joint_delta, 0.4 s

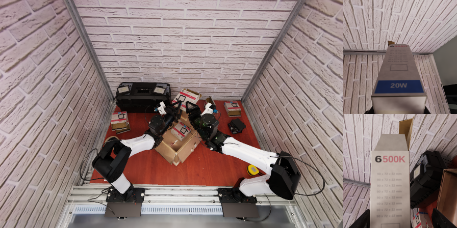R joints 46 80 55 23 25 72, 371 -36 331, 94 34 -4, 7 -31 -95, 71. L joints -35 93 50 58 4 -98, 391 12 331, 75 -61 26, -11 27 96, 37. Camera -128 71 893, 63 -1 -78, 0 -100 2

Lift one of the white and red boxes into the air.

R491539542512483504499 L500500500500500500498
